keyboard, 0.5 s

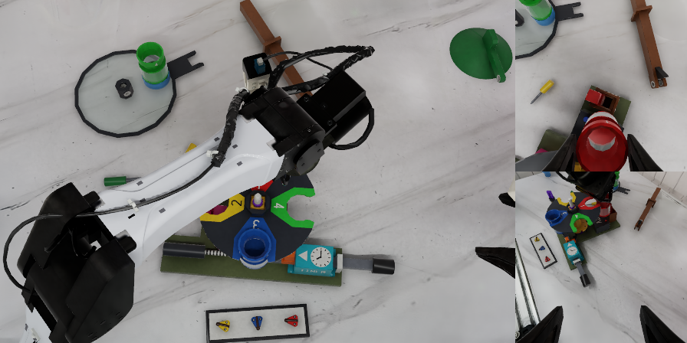R 292 631 211, -67 62 40, 51 -1 86, 72. L 20 727 378, -15 84 52, 95 -2 31, 44. Camera 853, 1 91 41, 100 -1 0

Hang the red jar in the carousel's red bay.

L> x44
